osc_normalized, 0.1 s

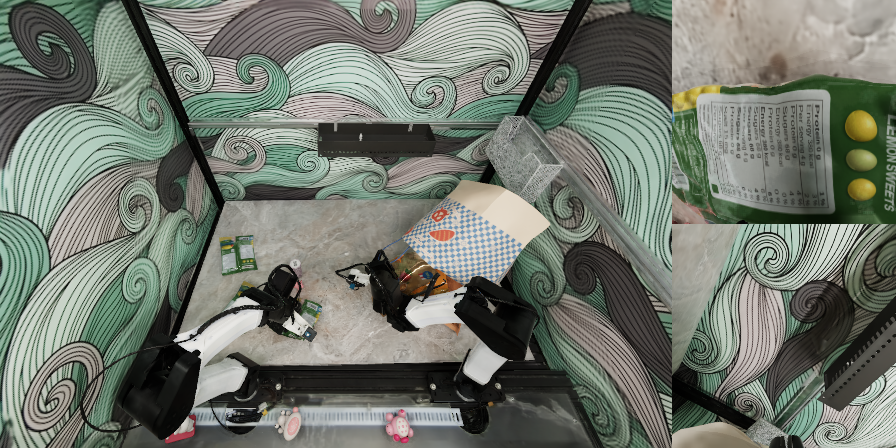R 342 -86 171, 99 -9 -11, 14 52 84, 3. L 186 191 46, 23 -22 -95, -76 57 -31, 29. Camera -153 60 887, 65 0 -76, 0 -100 0

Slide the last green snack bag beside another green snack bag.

[0.000, 0.000, 0.000, 0.000, 0.000, 0.000, 1.00, 0.013, 0.074, 0.005, 0.008, 0.014, 0.083, 0.37]
